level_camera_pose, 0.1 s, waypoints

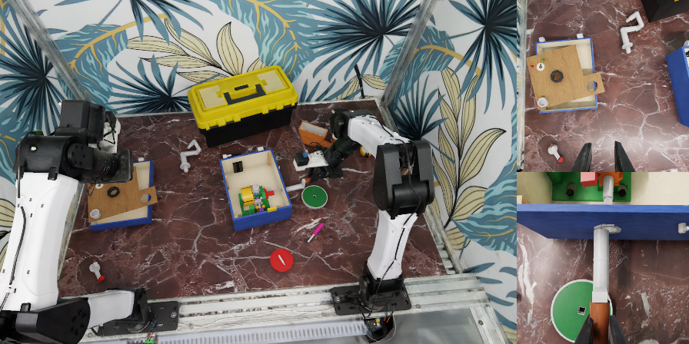R 156 798 499, -48 86 -15, -25 2 97, 15. L -323 578 387, -5 88 47, 100 1 8, 22. Camera 882, -1 84 55, 100 1 0
R539699375452586485475502597015 L419645347495588547600501508022

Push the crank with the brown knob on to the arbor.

R539699376451586487476501597000 L419645347495588547600501508021
